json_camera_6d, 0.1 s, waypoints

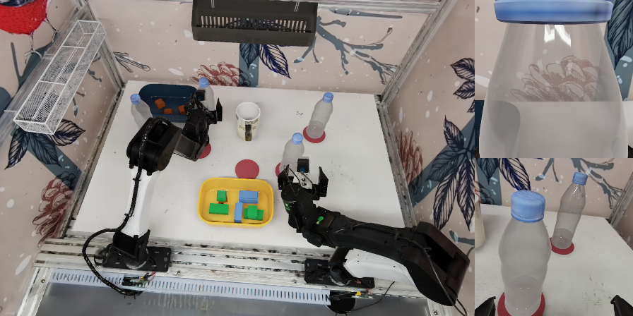R 204 37 898, 22 -70 68, 97 7 -25, 90. L -120 -220 1123, 7 -82 57, 100 7 -3, 89. Camera 946, 1 -53 -85
{"right": {"position": [0.204, 0.037, 0.898], "rotation": [-0.127, -0.710, -0.692, 0.967, 0.066, -0.245], "gripper": 0.090}, "left": {"position": [-0.120, -0.220, 1.123], "rotation": [0.012, -0.575, -0.818, 0.997, 0.068, -0.033], "gripper": 0.089}}

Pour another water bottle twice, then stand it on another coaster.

{"right": {"position": [0.204, 0.028, 0.887], "rotation": [-0.093, -0.704, -0.704, 0.972, 0.088, -0.216], "gripper": 0.091}, "left": {"position": [-0.120, -0.220, 1.122], "rotation": [0.016, -0.577, -0.817, 0.996, 0.079, -0.037], "gripper": 0.090}}
